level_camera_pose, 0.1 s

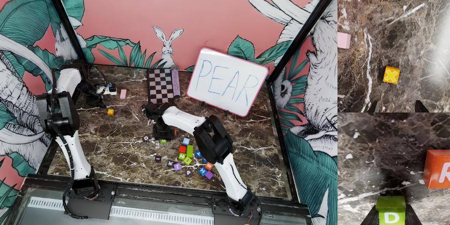R -9 900 415, 0 100 -1, 100 0 -10, 28. L -310 812 570, 35 94 5, 17 -1 -99, 40. Camera 920, 2 84 54, 100 -2 0
R498725354500600499600500490028 L422703393535594505517499401040

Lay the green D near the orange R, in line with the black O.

R498725354500600499600500490000 L422703393534594505517499401040
